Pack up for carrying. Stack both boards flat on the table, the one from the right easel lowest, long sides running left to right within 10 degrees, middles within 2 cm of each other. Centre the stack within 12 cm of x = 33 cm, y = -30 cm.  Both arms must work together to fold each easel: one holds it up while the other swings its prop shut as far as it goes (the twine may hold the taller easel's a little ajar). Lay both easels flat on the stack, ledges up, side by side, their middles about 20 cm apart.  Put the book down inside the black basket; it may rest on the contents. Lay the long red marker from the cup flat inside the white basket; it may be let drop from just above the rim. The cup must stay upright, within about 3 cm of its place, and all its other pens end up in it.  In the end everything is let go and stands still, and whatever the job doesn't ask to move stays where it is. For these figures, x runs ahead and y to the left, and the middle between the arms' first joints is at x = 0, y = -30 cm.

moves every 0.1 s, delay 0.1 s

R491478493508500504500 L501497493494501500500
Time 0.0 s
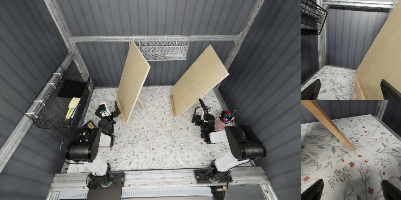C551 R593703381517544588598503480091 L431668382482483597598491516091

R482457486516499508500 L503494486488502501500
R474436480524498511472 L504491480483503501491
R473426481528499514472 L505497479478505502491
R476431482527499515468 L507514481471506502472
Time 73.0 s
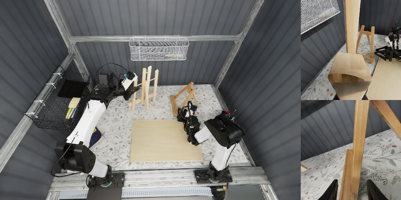C551 R558693388489514598592540505045 L484632382576536554552516416011

R502509492
R502512492497500500500
R502514491496500499500
R501513493496500498500
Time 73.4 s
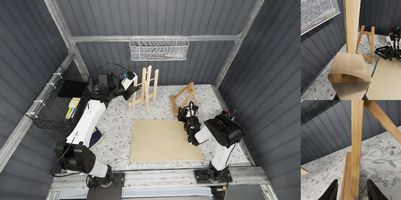C551 R558692387490513599591542504045 L484632382576535554552517416011

R500508495497500499500
R499504498
R499503498
R499502499
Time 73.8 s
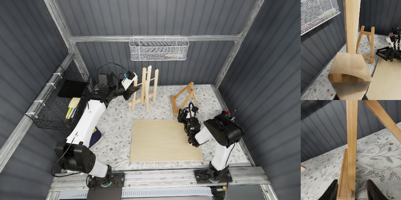C551 R559694386490515598591542503045 L484632382576535554552517416011

R499502499
hold
hold
hold
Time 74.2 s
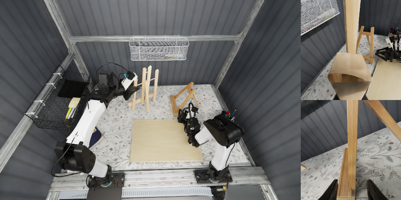C551 R559694386490516598591542503045 L484632381577535554551517416011

hold
hold
hold
hold
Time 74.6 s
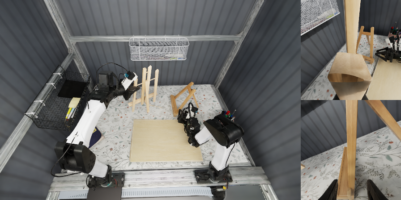C551 R559695386490517598591541502045 L484632381577535554551517416011

hold
R498501511
R497503519501499499500
R496504524
R496505523
R498504520
R498504518
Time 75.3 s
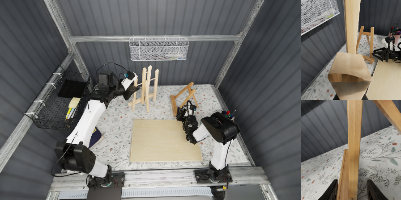C551 R557696391490516598591542502045 L484632381577535554551517416011

R498505516
R498505514
R498505512
R499504512
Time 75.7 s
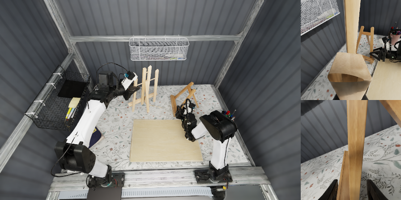C551 R557696395490515598591542502045 L484632381577535554551517416011

R500504513
R500504511
R500503508
R499503505
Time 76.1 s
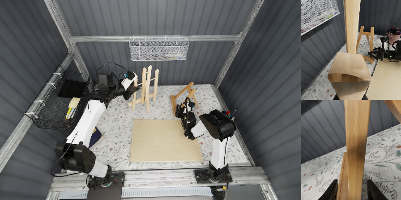C551 R557697398490515598591542502045 L484632381577535554551517416011

R500503505500499499460
R500502505500499499460
R500502505500499499477
R500502504500499499487
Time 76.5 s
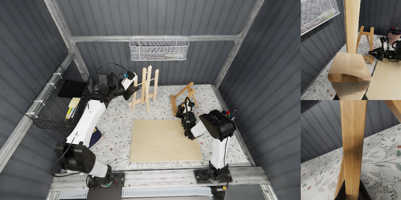C551 R556697398490516598591542502014 L484632381577535554551517416011

R500501502500499499487
R500501501500500499487
hold
hold
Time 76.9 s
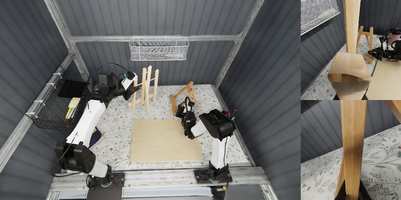C551 R556697399490515598591541503014 L484632381577535554551516416011

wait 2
R500491500 L514506500501502501490
R500480500 L528511500502505501490
R500471499 L539516500503507502490
R508462496500498500490 L543521502503507502490
R516454495502497502490 L541525505503505502490
R521447494505496503490 L539525507504503502490
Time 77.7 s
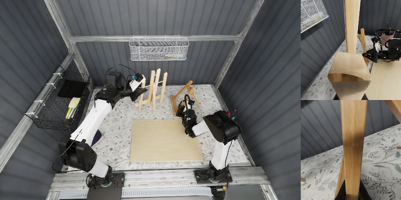C551 R557694398489522597592539502014 L496634380582535546543518411011

R525443492507496504490 L539523507505503502490
R524443489507494504490 L538521506505502502490
R523445487507492504490 L537520506505502502490
R515454490507493504490 L526516506504500501490
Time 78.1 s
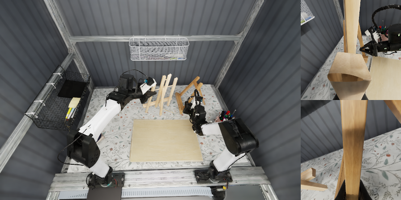C551 R568683397488523597592540502014 L510640379584535541536521409011

R513455489507492503490 L524516507504500501490
R515455488507492503490 L525515507505499501490
R519447486508491503490 L530517506505500501490
R515447490511494503490 L525515504504500501490
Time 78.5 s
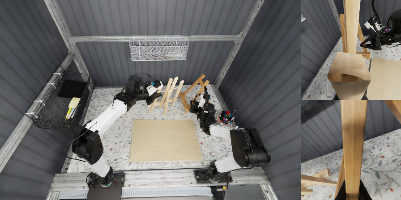C551 R575678393483526595590543505014 L518644380585535539532524408011

R514444491511494502490 L521513505504499501490
R513442491511493502490 L519509506505498500490
R517435490511492502490 L522508506505499500490
R514436493513494501490 L519507505504499500490
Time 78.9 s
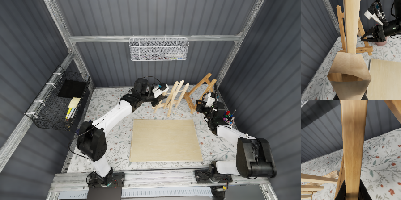C551 R583672390480528594589545506014 L525648379585536538530525408011

R511437493514494501490 L515505505504499500490
R507444491512493500490 L511500507505498499490
R507447490511493500490 L510496507506498498490
R508446491512495499490 L511496506505498498490
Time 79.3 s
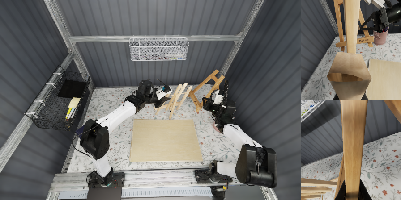C551 R590664388477527594588548508014 L529652379585537536528525407011

R505446493513495499490 L510497505505498499490
R502449494513495498490 L509497506504498499490
R500452495513495498490 L507497506504498499490
R499454495514496498490 L506496506504498499490
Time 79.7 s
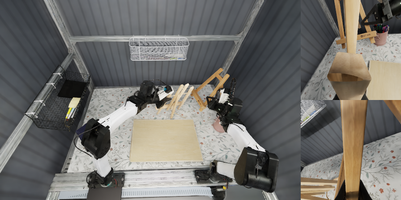C551 R594660387475527593587549509014 L531652379586537536528526408011

R497456496514497497490 L507497505504498499490
R496457497514497497490 L510498505504498499490
R496457498514497497490 L512500505505499499490
R496457499515498497490 L512500505505499499490
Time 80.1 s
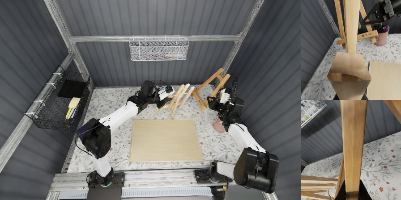C551 R594660386474528592586550509014 L533653379586537536528527408011

R497456499515498496490 L509499505504498498490
R498459500514498497490 L506496506504498498490
R498467501512499497490 L504494506504498498490
R500481502508500498490 L503495505504498499490
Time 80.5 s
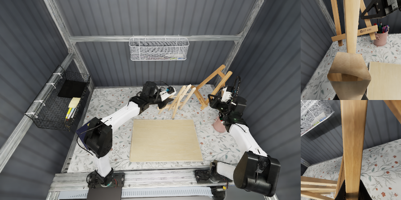C551 R594652385472521594587548515014 L535654379586536536527527408011

R500495501503500499490 L503496505504498499490
R501502501 L503496505504498499490
R501504500 L503497505503498499490
R500505500 L502498503
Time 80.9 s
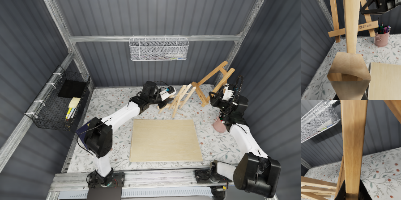C551 R593648386472515595587545518014 L535653380586535537528529408011

R501505501 L501499502
R500504500
R501504500
R501504500
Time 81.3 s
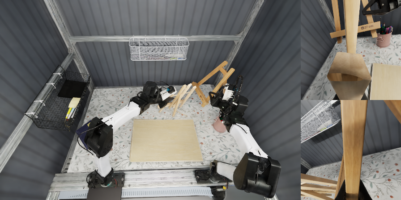C551 R593648386472515595587545518014 L535653381585534539529530409011

R500504500
R500504500
R501504500
R500504500 L504507487506501501490
R500504500 L507515474513502503490
R500504500 L507518471514503503490
R500504500 L504511466518503504490
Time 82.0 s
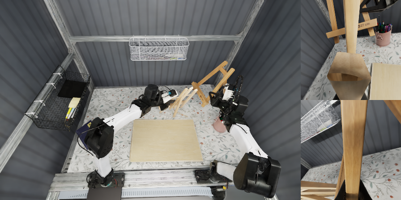C551 R593648386472515595587545518014 L538656377586533539527536411011

R500504500 L501512466520502506490
R500504500 L497511474517501506490
R500503500 L498515471518501507490
R500503500 L498518471520501508490
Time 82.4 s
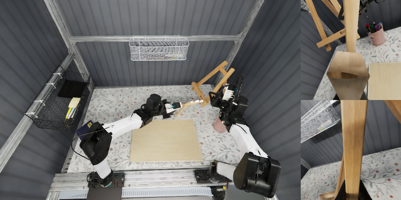C551 R593648386472516595587545518014 L542658365588528539520552417011

R501503500 L495516476516500507490
R500503500 L495519475517501508490
L495522474520502509490
L493519480516501507490
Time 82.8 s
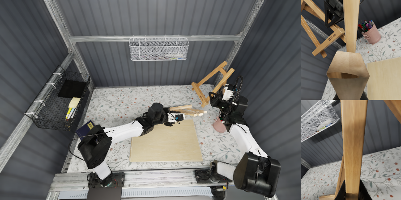C551 R593649386472516595587546518014 L544663356588526540513566426011

L494522477518501508490
L493525476519502509490
L492521481515501507490
L493524480517502508490
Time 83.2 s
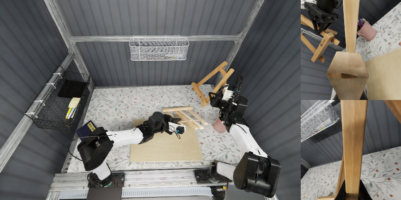C551 R593649386472516595587546518014 L545670348588525540505579440011

L492528479519502509490
L493524483515501508490
L494528482517502509490
L495532483519503510490
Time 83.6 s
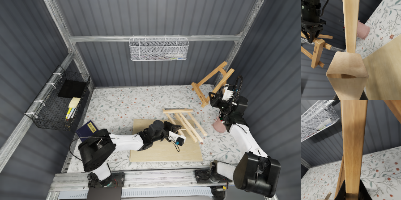C551 R593649386472516595587546518014 L545676341588525540497588453011

L494530487515502508490
L494535486517502510490
L494536486520502510490
L494530489515502509490
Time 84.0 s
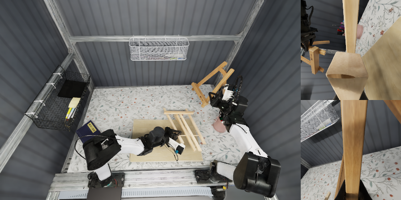C551 R593649386472516595587546518014 L546684335588525541488594468011

L493532489517502510490
L493532490519502510490
L493540487522502513490
L492543487523502515490
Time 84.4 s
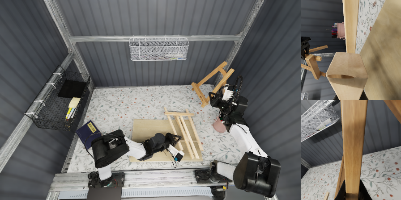C551 R593649386472516595587546518014 L546693331587526542478596485011

L491527493517501511490
L490516497510500507490
L491505500505499504514
L493501500503499503512
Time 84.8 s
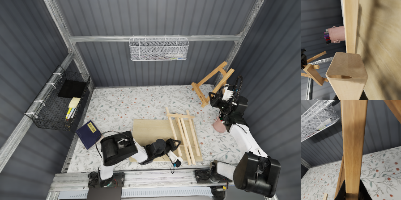C551 R593649386472516595587546518014 L546700329586528543469595501011

L489513498503498509522
L484526497502498515511
L484527497501498515506
L477529498500498515500
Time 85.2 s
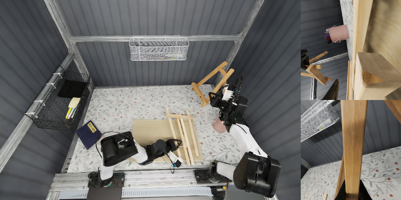C551 R593649386472516595587546518014 L546700329585528545466594505033

L473528497499498514500
L474525497499498512500
L473520497498498510500
L474515498498498508500
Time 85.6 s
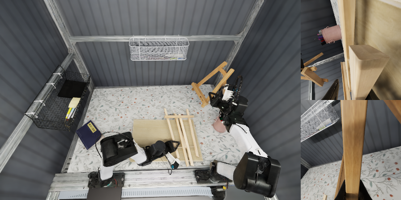C551 R593649386472516595587546518014 L543704328582533546460591506033

L474513498498498507500
L478513498498499506500
L479513500498498506500
L478512500498498506500
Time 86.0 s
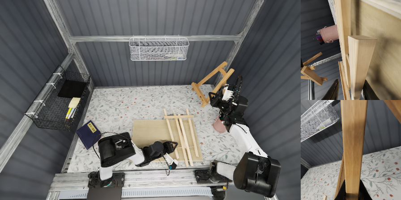C551 R593649386472516595587546518014 L540705327582535546458591506033

L477510499498499505500
L477509499498499504500
L480509499498499504500
L484509498498500504500
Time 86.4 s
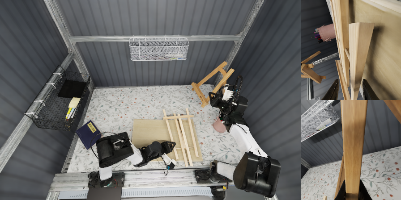C551 R593649386472516595587546518014 L536706327581536547457590505033

L487508498498500504500
L487508498498500504500
L487509498498500504500
L487510498498500504500
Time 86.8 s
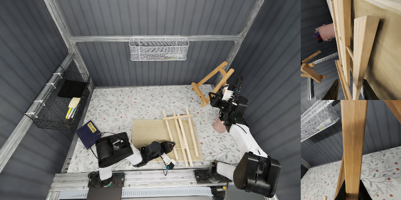C551 R593649386472516595587546518014 L536705327581535547457590506033

L489510498498500504500
L493508498498500504500
L496506498499500503500
L498505499
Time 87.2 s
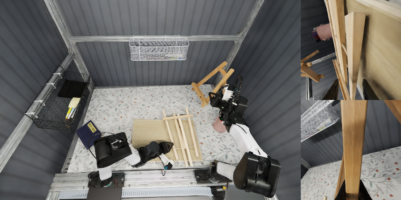C551 R593649386472516595587546518014 L533706327580537547456590505033

L498506499
L499505499
L499504499
L499503500
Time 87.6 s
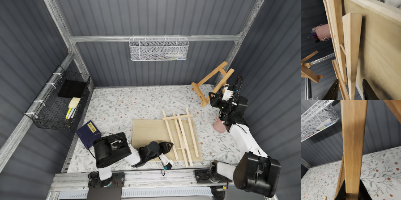C551 R593649386472516595587546518014 L533707327580538547455589504033

L500502500
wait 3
L491490495
L483478491
L482475491
L484471496496497498500
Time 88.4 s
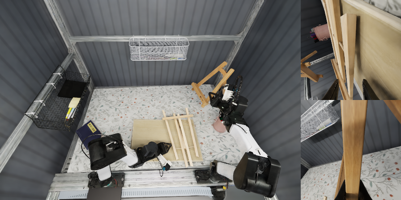C551 R593649386472516595587546518014 L529704325579539547454589504033

L483479500490495499500
L482488506482492500500
L484493511477490498500
L487497514474489498500
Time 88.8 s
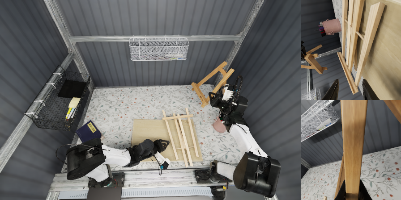C551 R593649386472516595587546518014 L525695326579539548457590496033

L491494513473489497500
L493489513473488495500
L493486512473488494500
L492487512473488494500
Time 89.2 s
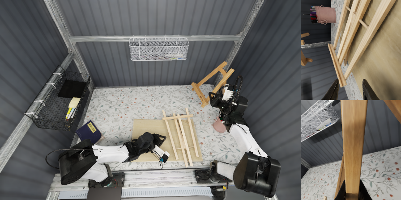C551 R593649386472516595587546518014 L521694332573549548461587470033

L491487511473488495500
L491486511473487495492
L491485510473487494492
L491485509473487494492
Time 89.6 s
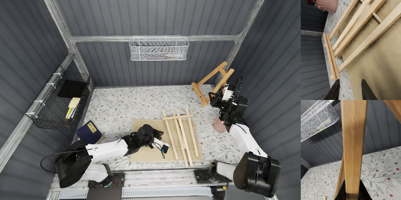C551 R593649386472516595587546518014 L518691337569557545471579446028

L490485509473487494500
R489502491500494499490 L491485508475488495492
R476506481499488499490 L492486507476488495493
R473507478499486498490 L494490503480491496500
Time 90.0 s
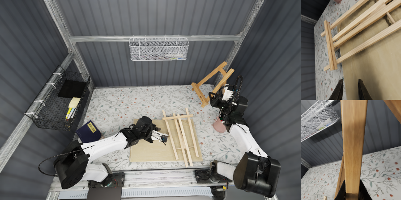C551 R593649385471517594587546518014 L514687342566563541484565426018

R466507473499481498490 L494492503479491496494
R461507471499478497490 L494493505479490497494
R463508473499480498490 L496493505481491497500
R460510471498478498490 L496491505481491496500
